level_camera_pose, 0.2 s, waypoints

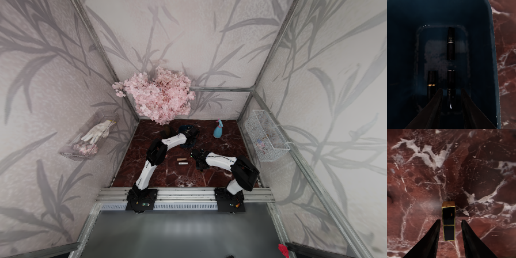R 83 864 326, 2 98 19, 100 -2 2, 40. L -25 851 568, -2 85 52, 100 -1 4, 32. Camera 899, 1 77 64, 100 -2 0
R521716331502598519600498502040 L494713392498585552600499504032

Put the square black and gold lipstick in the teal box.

R520718332499598520600500502040 L494713392498585552600500504033
